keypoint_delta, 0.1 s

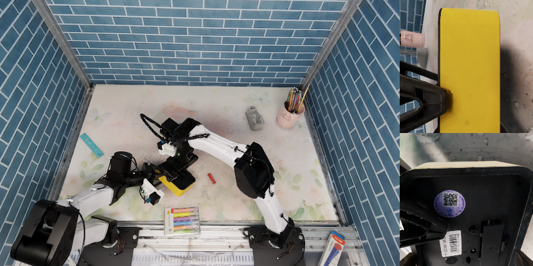R -72 826 323, -24 93 -29, 61 37 70, 90. L -126 845 315, 83 48 28, -35 84 -42, 41. Camera 909, 2 85 52, 100 -2 0

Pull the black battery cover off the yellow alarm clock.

R514499514485467477473498468 L500500499516465513488534480
